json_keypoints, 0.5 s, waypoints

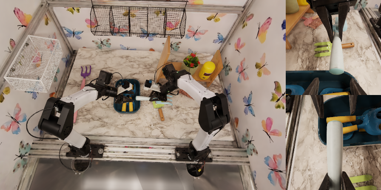R 279 -58 134, -16 65 -74, 98 2 -20, 19. L 280 60 142, 2 -90 -44, -100 -3 3, 50. Camera -126 -6 914, 48 0 -88, 3 -100 2
{"right": {"points": [298.9, -136.3, 222.2, 260.0, -58.0, 137.7, 298.3, -57.4, 129.7]}, "left": {"points": [277.7, 167.9, 194.9, 244.9, 58.9, 143.5, 314.4, 61.2, 141.2]}}

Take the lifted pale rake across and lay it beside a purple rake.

{"right": {"points": [298.6, -136.5, 221.5, 263.0, -58.5, 136.0, 294.6, -58.1, 129.4]}, "left": {"points": [277.2, 134.1, 183.3, 242.4, 24.8, 133.4, 312.8, 25.8, 132.1]}}
